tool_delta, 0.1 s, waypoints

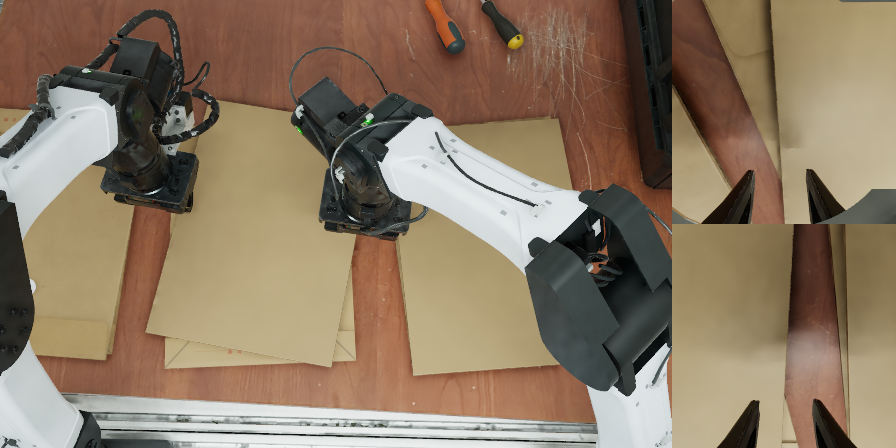R 14 823 293, -8 100 -1, 99 8 -14, 40. L -226 830 330, 5 100 -3, 98 -6 -21, 41. Camera 878, -2 94 34, 100 2 0

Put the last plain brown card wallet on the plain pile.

R502496530497501507499 L511504527500502497499
